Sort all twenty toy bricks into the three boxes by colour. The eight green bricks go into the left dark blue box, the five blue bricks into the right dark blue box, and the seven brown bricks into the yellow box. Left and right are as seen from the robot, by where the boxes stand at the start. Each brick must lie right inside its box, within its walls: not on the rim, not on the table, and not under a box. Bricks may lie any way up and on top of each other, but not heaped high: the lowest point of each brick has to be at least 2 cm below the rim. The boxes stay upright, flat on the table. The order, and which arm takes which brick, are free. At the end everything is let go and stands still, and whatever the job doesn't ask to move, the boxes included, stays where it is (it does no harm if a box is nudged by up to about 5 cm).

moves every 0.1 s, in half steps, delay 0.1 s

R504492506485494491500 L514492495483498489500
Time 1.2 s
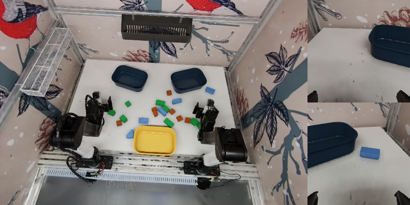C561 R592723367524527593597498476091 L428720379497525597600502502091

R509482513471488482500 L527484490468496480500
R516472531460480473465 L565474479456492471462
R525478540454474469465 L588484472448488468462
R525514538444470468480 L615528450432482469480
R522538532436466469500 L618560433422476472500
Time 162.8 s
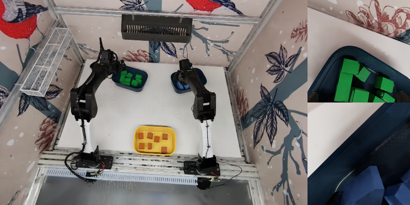C561 R557735426498584554588527460042 L451711432520573565594466510090

R499504510
R498504506502500500514
R498504506502500500512
R498506506502500500511
R498506504
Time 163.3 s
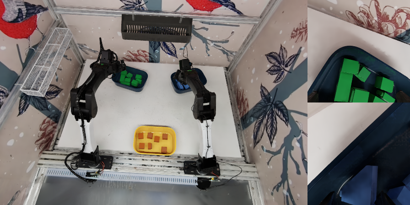C561 R557735427498584555588528461053 L451711432520573565594466510090

R498508502
R500510500
R502482498
R504456498
R504412494
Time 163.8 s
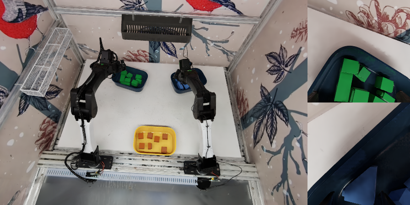C561 R557733428498583556588528461053 L451711432520573565594466510090

R505378492
R506372475496500500538
R509384459492500499538
R513448435484500497521
R516488419484500497500
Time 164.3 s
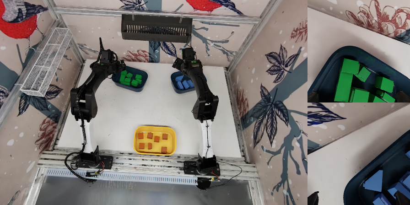C561 R557710430497579561587531463090 L451711432520573565594466510090

R516518421486500497500
R514516441
R507490481508500501500
R504480500510500501500
R503472508510500501500
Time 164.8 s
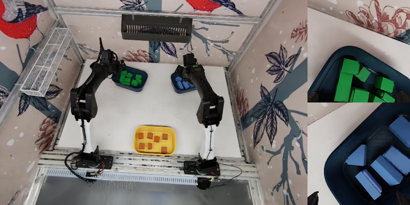C561 R558715417499585553588526460090 L451711432520573565594466510090

R504474504508500501500
R504476500
R506478498
R504480496
R502486496
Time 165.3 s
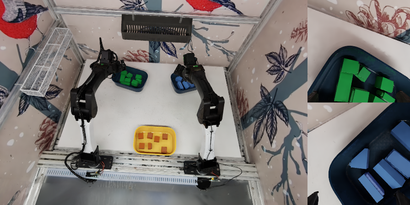C561 R558712417498583555588528461090 L451711432520573565594466510090

R500496498
R500506498
R500508498
R500508500
R500504500
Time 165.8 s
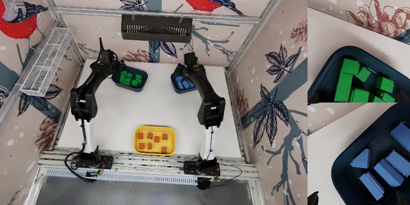C561 R558711417498583556588528461090 L451711432520573565594466510090

hold
hold
hold
hold
hold
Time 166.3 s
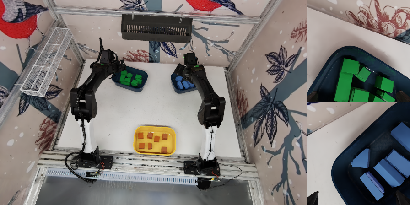C561 R558711417498583556588529461090 L451711432520573565594466510090

hold
hold
hold
hold
hold
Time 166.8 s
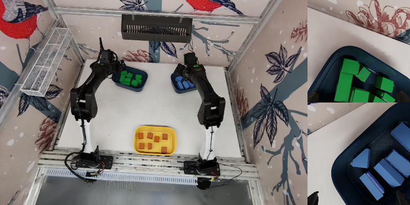C561 R558711417498583556588528462090 L451711432520573565594466510090

hold
hold
hold
hold
hold
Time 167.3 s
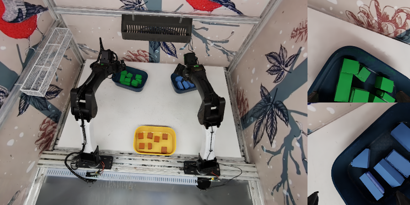C561 R558711417498583556588528462090 L451711432520573565594466510090

done
